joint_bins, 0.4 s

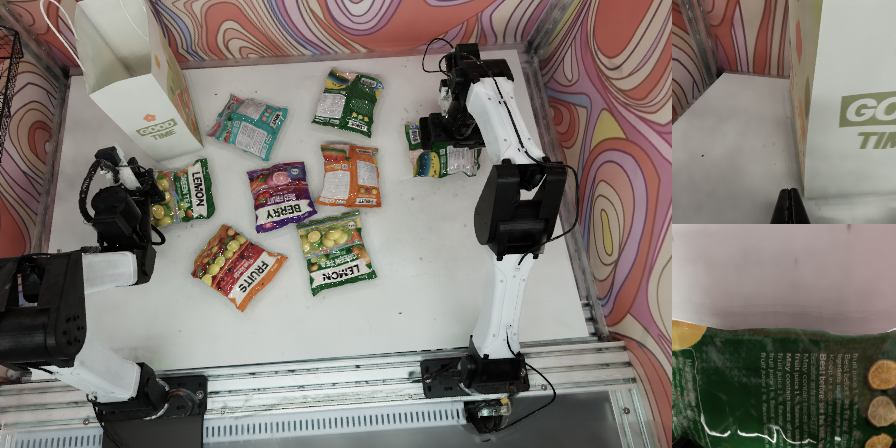R joints 0 136 120 -73 0 1, 467 -309 50, 2 0 -100, -2 -100 0, 84. L joints 1 106 32 59 -11 -2, 448 342 95, 94 20 -26, 21 -98 -1, 0. Camera 31 -43 890, 31 -2 -95, -7 -100 0

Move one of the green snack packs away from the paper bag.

127 116 140 104 130 127 222 128 128 128 128 128 128 0
